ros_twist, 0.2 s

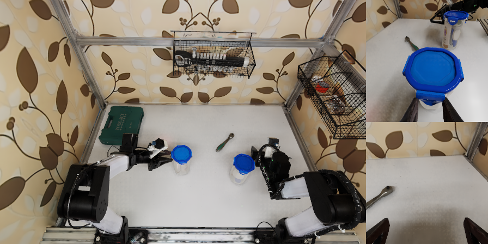R 363 -305 93, 94 -7 -34, -8 -100 -1, 95. L 299 133 129, 23 -90 -38, -97 -23 -3, 33. Camera -134 67 885, 64 1 -77, 1 -100 0

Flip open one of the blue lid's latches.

right_twist: {linear: {x: 0.000, y: 0.000, z: 0.000}, angular: {x: 0.00, y: 0.00, z: 0.00}}
right_gripper: {position: 0.095}
left_twist: {linear: {x: 0.023, y: 0.021, z: 0.024}, angular: {x: 0.68, y: 0.03, z: -0.18}}
left_gripper: {position: 0.025}
